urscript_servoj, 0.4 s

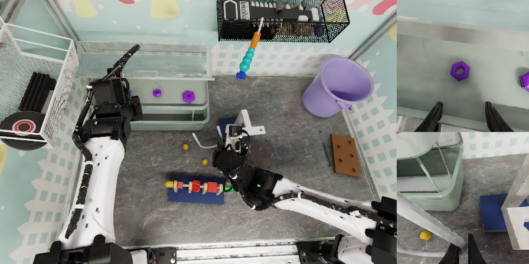R joints 56 110 70 1 38 38, 365 48 120, 85 16 -49, 10 -98 -15, 9. L joints 5 95 80 -29 -1 -1, 467 358 200, 71 10 -70, 14 -99 0, 48. Camera 127 179 750, 40 -8 -91, -4 -100 7
servoj([0.9758, 1.9257, 1.2143, 0.0164, 0.6621, 0.6580]) # right
rq_move(231) # right
servoj([0.0919, 1.6575, 1.3935, -0.5105, -0.0235, -0.0184]) # left
rq_move(123) # left

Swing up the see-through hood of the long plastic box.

rq_move(255) # right
servoj([0.0997, 1.7263, 1.4755, -0.5633, -0.0323, -0.0109]) # left
rq_move(127) # left
